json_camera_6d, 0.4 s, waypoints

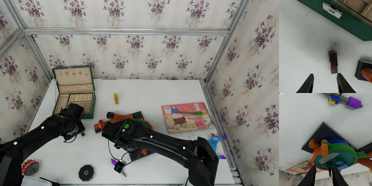R -25 247 749, 10 42 90, -87 -41 29, 28. L -340 204 869, -19 33 92, 83 -45 33, 40. Camera 867, 2 -65 -76
{"right": {"position": [-0.025, 0.247, 0.749], "rotation": [-0.490, 0.810, -0.322, -0.866, -0.410, 0.286], "gripper": 0.028}, "left": {"position": [-0.340, 0.204, 0.869], "rotation": [-0.528, -0.828, 0.188, 0.827, -0.451, 0.335], "gripper": 0.040}}

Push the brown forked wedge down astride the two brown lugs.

{"right": {"position": [-0.025, 0.247, 0.749], "rotation": [-0.490, 0.810, -0.322, -0.866, -0.410, 0.286], "gripper": 0.028}, "left": {"position": [-0.327, 0.190, 0.889], "rotation": [-0.584, -0.802, 0.129, 0.764, -0.489, 0.421], "gripper": 0.040}}
